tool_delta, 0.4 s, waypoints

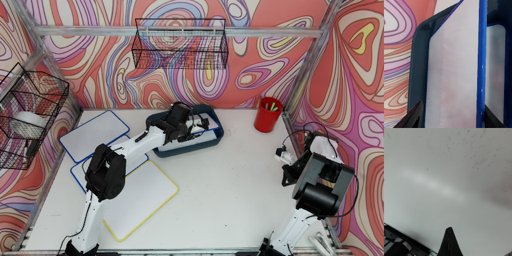R 365 813 404, -29 95 -10, 90 31 30, 0. L -18 764 649, 29 69 66, 27 60 -75, 63. Camera 883, 0 76 65, 100 0 0

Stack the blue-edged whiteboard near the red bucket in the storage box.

R500500500500500500500 L503513469487495500501
